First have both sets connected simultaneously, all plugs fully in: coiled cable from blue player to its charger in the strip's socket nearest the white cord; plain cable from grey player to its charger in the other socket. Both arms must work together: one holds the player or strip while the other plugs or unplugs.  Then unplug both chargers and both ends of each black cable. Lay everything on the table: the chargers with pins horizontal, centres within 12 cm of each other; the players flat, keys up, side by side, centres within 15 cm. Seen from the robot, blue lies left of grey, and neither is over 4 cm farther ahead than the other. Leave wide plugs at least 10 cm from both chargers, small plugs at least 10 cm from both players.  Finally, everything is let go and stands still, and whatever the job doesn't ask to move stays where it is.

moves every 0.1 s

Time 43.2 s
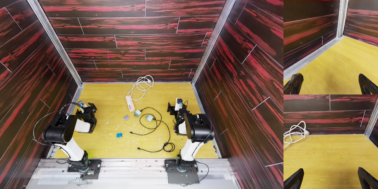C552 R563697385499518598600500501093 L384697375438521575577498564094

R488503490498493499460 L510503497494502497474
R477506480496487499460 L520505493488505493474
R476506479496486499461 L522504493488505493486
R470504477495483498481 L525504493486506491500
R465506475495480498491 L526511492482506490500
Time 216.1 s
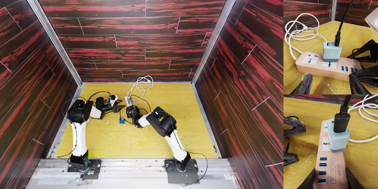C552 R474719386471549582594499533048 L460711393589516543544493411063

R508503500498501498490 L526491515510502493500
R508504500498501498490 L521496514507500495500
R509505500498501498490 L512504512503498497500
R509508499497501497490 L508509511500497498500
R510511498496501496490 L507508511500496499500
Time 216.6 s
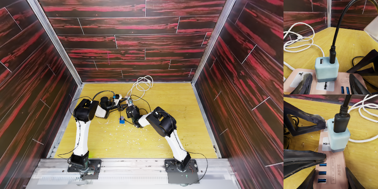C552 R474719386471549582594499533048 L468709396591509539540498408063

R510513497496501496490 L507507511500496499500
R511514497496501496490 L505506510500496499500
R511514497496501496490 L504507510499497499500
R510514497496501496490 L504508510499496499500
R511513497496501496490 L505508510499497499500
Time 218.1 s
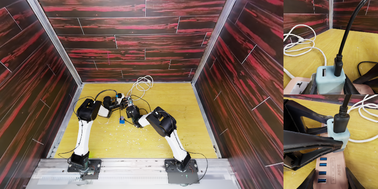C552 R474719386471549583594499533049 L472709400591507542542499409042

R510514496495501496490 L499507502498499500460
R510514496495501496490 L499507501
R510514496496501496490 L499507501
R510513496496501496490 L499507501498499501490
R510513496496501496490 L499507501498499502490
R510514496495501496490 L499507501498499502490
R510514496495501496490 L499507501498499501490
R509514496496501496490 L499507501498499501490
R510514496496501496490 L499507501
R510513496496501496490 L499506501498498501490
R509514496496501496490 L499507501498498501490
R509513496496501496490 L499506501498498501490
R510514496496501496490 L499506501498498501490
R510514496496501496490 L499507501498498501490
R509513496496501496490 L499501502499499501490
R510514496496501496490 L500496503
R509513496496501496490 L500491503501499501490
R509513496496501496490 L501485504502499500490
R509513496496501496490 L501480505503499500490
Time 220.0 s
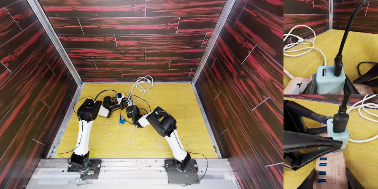C552 R474719386472549583594499533049 L473709400591506541541499409042

R509513496496501496490 L502475506504499500490
R509513496496501496490 L501469506504499500490
R509513496496501496490 L502464506503499500490
R509514496496501496490 L502457506503499500490
R509513496496501496490 L502451507503499499490
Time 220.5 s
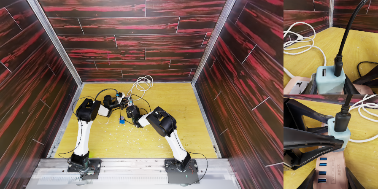C552 R474719387472549583595500533049 L473709400590511541542496409042

R509513496496500496490 L501446507503499498490
R509514496496500495490 L501439506503499497490
R509514496496500495490 L501439506504500496490
R509514495496500494490 L501440506505500494490
R510514495496500494490 L501440506506500493490
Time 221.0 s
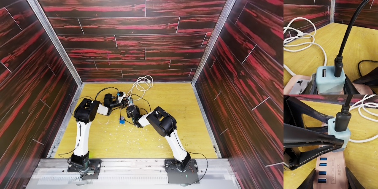C552 R474719387471549582595501533049 L473709400589517542543496410042

R510514495496500494490 L501439505507501492490
R510514496496500494490 L501439506507501492490
R510514495496500494490 L501439506507501492490
R509514495496500494490 L501440505507501491490
R510514495496500494490 L501441505508501491490
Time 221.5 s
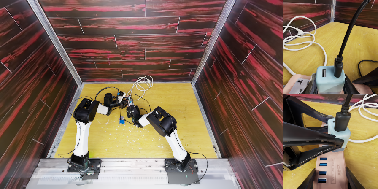C552 R474719387471549582594502533048 L473709401589519542544494410042

R511514496496501494490 L502442504508501491490
R511514496496501493490 L503443504508501491490
R512515495496501493490 L504444503509502491490
R512517495496501492490 L504448502510503492490
R513523493494501492490 L505454501510503492490
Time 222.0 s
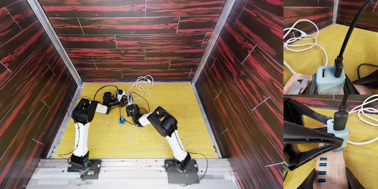C552 R473714388469545584594503533049 L472704402588518545546493412042

R515529492493502491490 L505461501509503493490
R516534490491502491490 L506467500509504494490
R516537489490502490490 L506471499509504495490
R516539488489502490490 L506474498509504496490
R516541488489501490490 L506475497510504496490
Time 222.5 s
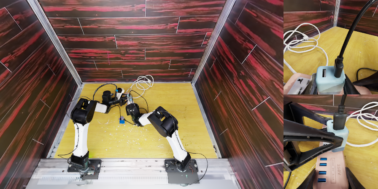C552 R473711389469541586594501533049 L471701403588516545547491412042

R516543487488501490490 L506478497510504497490
R516546486487501491490 L506481496509504497490
R516548485486501491490 L506483496508504497490
R516549485486501491490 L505485496508504497490
R516549485486501491490 L505485496508504498490
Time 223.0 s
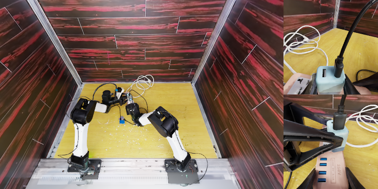C552 R473709390470540587595501533048 L471699403588514545547492412042

R516550484486501491490 L505486496508503498490
R516550484485501490490 L505487496507503498490
R516551484485501490490 L504488496507503498490
R516552484485500490490 L504488497507503498490
R516552484485500490490 L504489497507502498490
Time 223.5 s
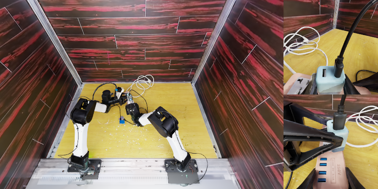C552 R473709390470539587595501532048 L471698403588514545546492412042

R516552484484500490490 L504489497507502498490
R515552484484500491490 L504489497507502498490
R515553484484500491490 L504490497507502498490
R515553483484500491490 L503490497507502498490
R515553483484500491490 L503490497507502498490
R515553483484500491490 L503490497507502498490
R515553484484500490490 L503490498507502499490
R515554483484500490490 L503490498507502499490
R515553484484500491490 L503490498506502499490
R515553484484500491490 L503490498507502499490
R515553484484500491490 L503490498507502499490
R514554483484500491490 L503490498507502499490
R514553483484500491490 L503499497506503499490
R515553484484500491490 L503507496506503498490
R515553484484500490490 L503515495506504498490
R515554484484500491490 L503524494506505499490
R514555483484499491490 L503535493506505499490
R513556483483499491490 L502545492505505499490
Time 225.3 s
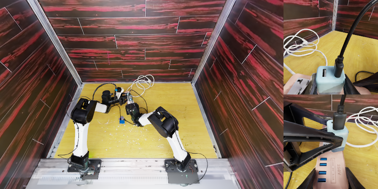C552 R474709390472539588595499531048 L472698403589510544544493411042

R512555483483499491490 L502550492505505500490
R511550485484499492490 L501551492506505501490
R510543486486499494490 L500542493510504502490
R506520494493500499490 L495554499507498506490
R505511496495499497490 L477589513491485510490
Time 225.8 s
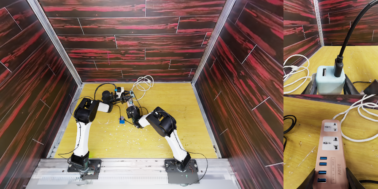C552 R475720386473549583595498532048 L479683397596490524526513404042

R506511497495499497490 L477601515484484512490
R506511497495499497490 L478609519479482513490
R506511497495499497490 L477613524476480513490
R506511497495499497490 L477615526474478513490
R506511497495499497490 L477615526474478513490
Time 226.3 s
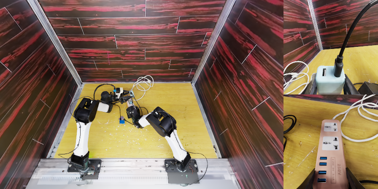C552 R475720386473549583595498532048 L478682395597488522524518404042

R506511497495499497490 L479612525475479513490
R506511497495499497490 L484606524476482513490
R506511497495499497490 L487600522478483512490
R506511497495500497490 L488589520480485511490
R506511497495500497490 L489571519485486510490
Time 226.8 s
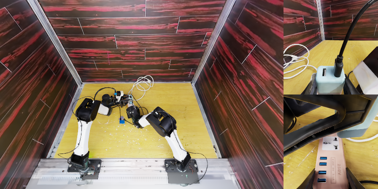C552 R475720386473549583595498532048 L476697396596496529529507405042

R506511497495500497490 L491550516490489508490
R506511497495500497490 L492527515496490505490
R506511497495500497490 L494505514500492503490
R506511497495500497490 L495494513501493502490
R506511497495499497490 L496487512502493502490
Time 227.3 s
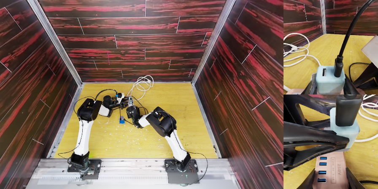C552 R475720386473549583595498532048 L475704397595501532532504405042

R506511497495500497490 L496479513503493502490
R506511497495500497490 L496472513504494501490
R506511497495500497490 L496468513505494501490
R506511497495500497490 L496470513505494501490
R506511497495500497490 L496472513504494501490
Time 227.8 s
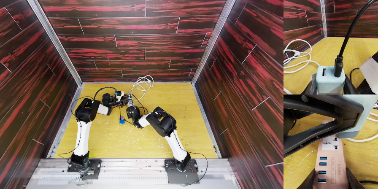C552 R475720386473549583595498532048 L475697398594499533533507406042

R506511497495500497490 L496480512503494501490
R506511497495500497490 L496485512502494501490
R506511497495500497490 L496489512502494501490
R506511497495500497490 L496491512502494501490
R506511497495500497490 L496491512502494501490
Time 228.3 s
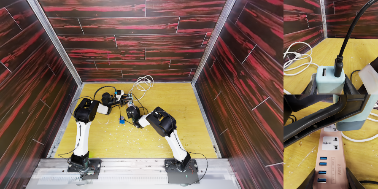C552 R475720386473549583595498532048 L475695398594499533533508406041

R506511497495499497490 L496491512502494501490
R506511497495500497490 L497491511502495501490
R506511497495500497490 L498491509502496501490
R506511497495500497490 L498493506
R506511497495500497490 L499497503
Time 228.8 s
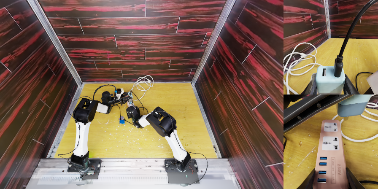C552 R475720386473549583595498532048 L474692401593500538538510408041

R506511497495500497490
R506511497495500497490
R506511497495500497490
R506511497495500497490
R503503498498500499490 L499500501494500498490
R501495499500500501490 L498501503488500496490
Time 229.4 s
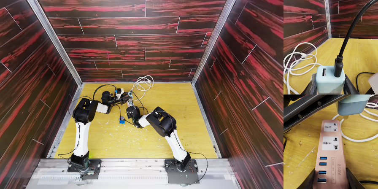C552 R475720386473549583595498532048 L474692401592500538538508408041

R501493499500500501514 L498501504482499494490
R501492499500500501514 L498501504478499493490
R505485487500500501513 L498501502476498493490
R505464484505502504500 L499500500476498493490
R509453481502501503494 L501498497479498493490
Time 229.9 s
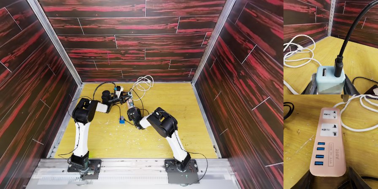C552 R479723380474556579594496534060 L474693402592503540539485409041

R506441484501501503494 L502500494481498494490
R500428499499499502500 L503504491482498495490
R495429509503500506500 L503507491486499496490
R488430518509501510500 L502507493490500497490
R484432523514502513500 L503506494493500498490
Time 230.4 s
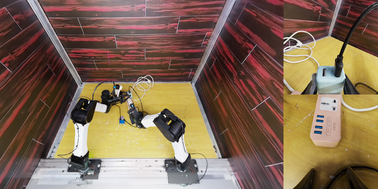C552 R484723370479573566592491539056 L473692402591504542541471413041

R481431527518503515500 L503506493495501499490
R480429529519503516500 L503506493496501499490
R480429529519503516500 L503506493496501500490
R480430529519503516500 L503505494497501500490
R483423529513501513500 L504502493495500499490
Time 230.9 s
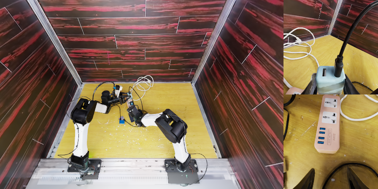C552 R482715373477569569592494538056 L473693401591505542541467415041

R489431524507500509500 L504500493495500498490
R494437519499497504500 L504499492493500498490
R498450510492494499500 L504499492492499497490
R499464504488493496500 L503499493492499497490
R499467502486491495500 L504500492492499497490
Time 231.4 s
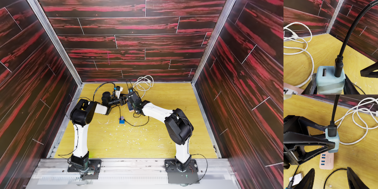C552 R480690382474569567592498538056 L475693398591506541540458419041

R499469501484491494500 L505500492492499497490
R498476501485491494500 L504500493492499498490
R495490504488493495500 L502499496495499499490
R494506504489494494500 L500500499
R492511506492495495500 L499502500
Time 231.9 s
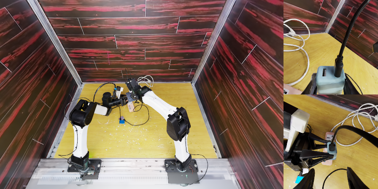C552 R480676385473578557590499543056 L476692396591507542540452422041

R492509507495496498500 L499504500
R491505509498497500500 L499504500
R490502511 L500502499
R487501514501498502500
R488502514501498502500
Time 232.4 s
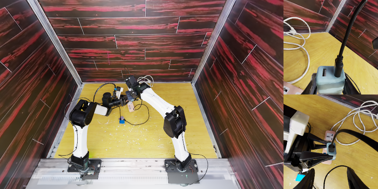C552 R479676387475581553590499544056 L476693395590508542540451423041

R488502515501498502500
R488502515502498502500
R487502515502498502500
R488504512502498501500
R489505510502498501500
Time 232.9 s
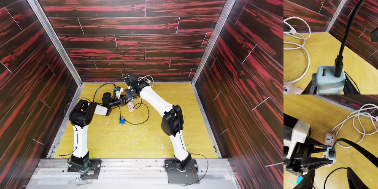C552 R478674389475581553590499544056 L476693395590508542540451423041

R491506509501498501500
R491506509502498502500
R490505509502498502500
R490505509502498502500
R491505509502498502500
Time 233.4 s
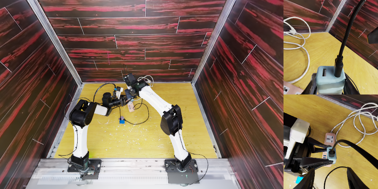C552 R478676390475582552589498545056 L476693395590508542540451423041

R492502508502498503500
R494497505503499503500
R497495503502500502500
R499497501
hold
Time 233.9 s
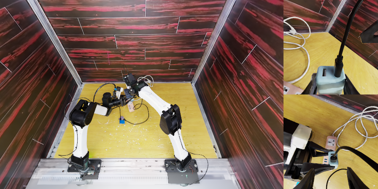C552 R476676392473580553589500546056 L476693395590508542540451423041

hold
hold
hold
hold
hold
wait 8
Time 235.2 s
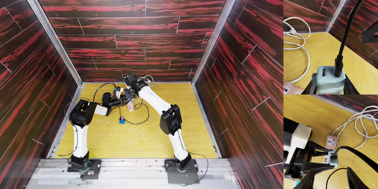C552 R476676391473580553589499546056 L476693395590508542540451423041

R501508503501500500478
R502517506501500500478
R501517505501500500489
R502519506
R500515508
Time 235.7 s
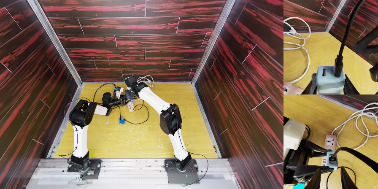C552 R476680393474581553589499545035 L476693395590508542540451423041

R500515508
R499516508
R498518507
R498520506
R498523505
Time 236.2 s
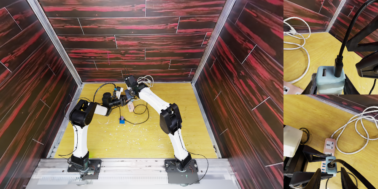C552 R476681395472578555589500545035 L476693395590508542540451423041

R498525505498499499500
R498525505497499499500
R499524504497499498500
R500520503498499498500
R500515502
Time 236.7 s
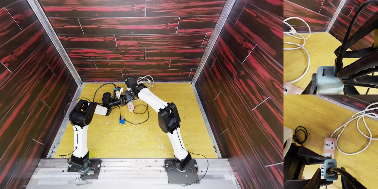C552 R475686396473580554589500545035 L476693395590508542540451423041

R500510501
R500510501
R500511501499499499466
R500511500499499499466
R501511500499499499487
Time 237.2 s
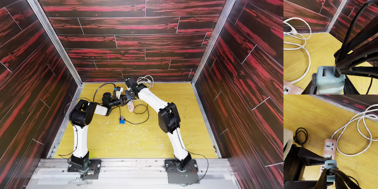C552 R475685397472579555589500545015 L476694396590508543541451423041

R501511499498499498486
R502510498498499498486
R502508498 L501498500
R502508498 L501498500
R502507498 L501497500
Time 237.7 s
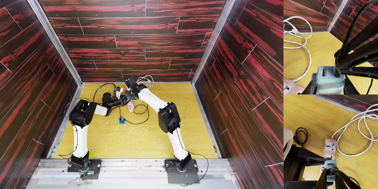C552 R475686397471579555589501546015 L476694396590509544542450424041

R502507498 L501497500
R502507498 L501497500
R502507498 L501497500
R502507498 L501497500
R502506499 L501497500
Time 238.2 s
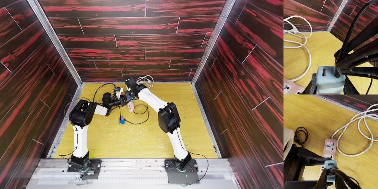C552 R475686397471579554589500546015 L476695396590509543542450424041

R501506499 L501496500
R501505499 L501496500
R501505499 L501496500
R501504499 L501495500
R501504499 L501495500
R502504499 L501495500
R501503499 L501495500
R501503499 L501495500
R501502499 L501495500
L501494500503501499490
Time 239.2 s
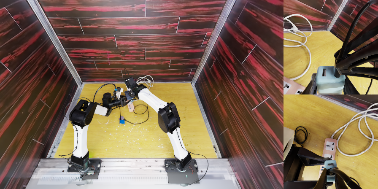C552 R475687397472579554589500546015 L476695396590510543542449424041

L501494500503501499490
L501494500
R499492503502500501490 L501500499499501500490
R498482506504500502490 L501507497495502501490
R497474509505501503490 L502510496494503502490
R496468511507501504490 L502514494492503502490
R495462514509501506490 L503519492490503503490
R494456515511502507490 L504525489487504504490
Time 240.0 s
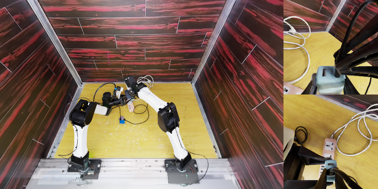C552 R475685397473580553589499546015 L476693396591508541540450423041

R493448518514502509490 L504529487486505504490
R492443520515502510490 L504532486484505505490
R491443520516502511490 L504535485483505505490
R491440521517502511490 L503538483482505506490
R490437522518502512490 L504541482481505506490
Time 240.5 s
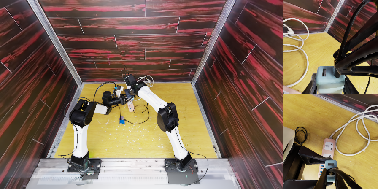C552 R475684398474581552589499546015 L477692396592507540538450422041

R490434523519502513490 L504543481481505506490
R490432523520503514490 L504544481480505507490
R490433523520503514490 L504545480480505507490
R489433523520503514490 L503545480480504507490
R489433523520503514490 L503545480480504507490
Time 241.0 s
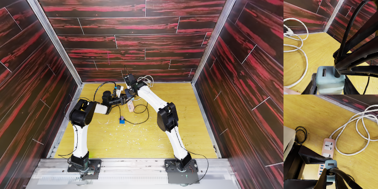C552 R475683398474581552588499547015 L477691396592507539537450422041

R489430524521503514490 L503546480480504507490
R489430524521503514490 L503546480480504507490
R489430524521503515490 L503545480480504507490
R489429524522503515490 L503544481481504507490
R489426526523503515490 L502540484482503506490
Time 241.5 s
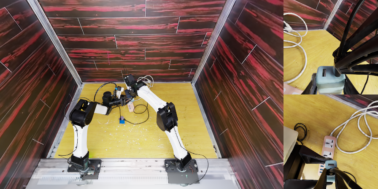C552 R476686397475584549588499547015 L477694395592510537536448422041

R489423528524504516490 L502535487483502505490
R488420530525504516490 L501532489484502505490
R488419531526504517490 L500530491485501505490
R487421531526504517490 L499530492485501505490
R487426531525504516490 L499534492484501505490
